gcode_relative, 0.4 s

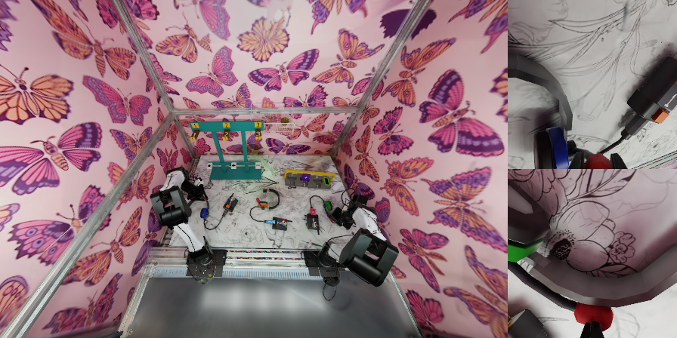R 185 -397 47, 22 6 -97, -68 -70 -20, 0. L 295 359 90, -5 -44 -90, 22 -88 42, 17. Camera -107 35 872, 63 3 -78, 2 -100 -2

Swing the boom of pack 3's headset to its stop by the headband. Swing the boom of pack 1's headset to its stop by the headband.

T1 G91 G1 X0.7 Y0.6 Z2.9 A0.1 B-0.6 C0.2 S0.0
T2 G91 G1 X-1.1 Y0.1 Z0.1 A0.0 B0.5 C0.0 S7.6
